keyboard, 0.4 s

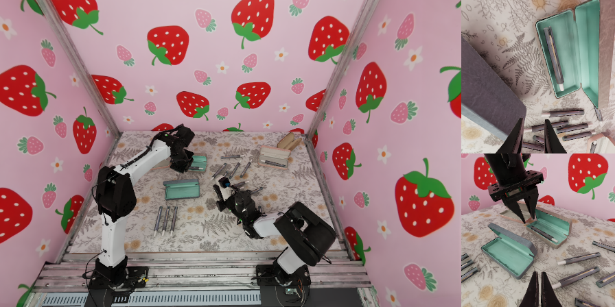R -41 758 451, -65 17 74, 75 0 66, 5. L -182 778 568, 8 96 25, 40 -26 88, 23. Camera 893, 2 76 65, 100 -3 0

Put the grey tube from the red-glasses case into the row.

R> x1 L> d4 f15 w25 q7 l1 x1
